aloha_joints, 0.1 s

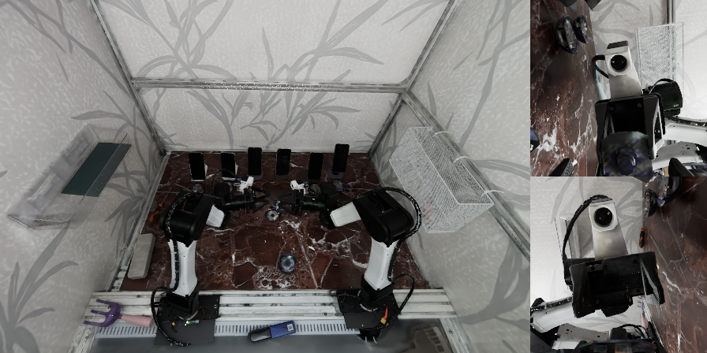R joints 21 112 42 64 -60 87, 336 -21 130, 15 99 -6, -7 -5 -100, 43. L joints -18 118 45 71 63 -82, 353 31 128, 15 -99 -2, -10 -4 99, 67. Camera -122 76 854, 63 -5 -78, -4 -100 3
[-0.306, 2.052, 0.777, 1.233, 1.104, -1.432, 0.71, 0.362, 1.961, 0.725, 1.110, -1.049, 1.515, 0.45]

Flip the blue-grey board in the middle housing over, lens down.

[-0.336, 1.909, 0.685, 0.988, 1.000, -1.082, 1.00, 0.383, 1.812, 0.815, 0.539, -0.938, 1.307, 0.39]
